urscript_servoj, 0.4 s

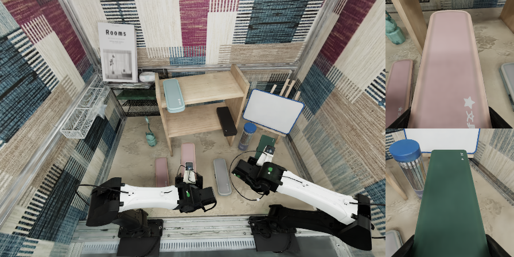R joints 55 59 51 -72 59 79, 218 -258 219, 74 -43 -52, -50 -86 1, 69. L joints -78 82 50 -44 -60 -70, 193 77 156, 86 4 -51, 2 -100 -6, 74. Camera -129 48 897, 64 0 -77, -2 -100 -2
servoj([0.9631, 1.0356, 0.8873, -1.2479, 1.0384, 1.3701]) # right
rq_move(65) # right
servoj([-1.3680, 1.4248, 0.8695, -0.7704, -1.0416, -1.2237]) # left
rq_move(51) # left

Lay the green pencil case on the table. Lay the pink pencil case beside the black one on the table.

servoj([0.8791, 1.0558, 0.6975, -1.1508, 1.0859, 1.5136]) # right
rq_move(179) # right
servoj([-1.3808, 1.4003, 0.7139, -0.6156, -1.0193, -1.2410]) # left
rq_move(164) # left
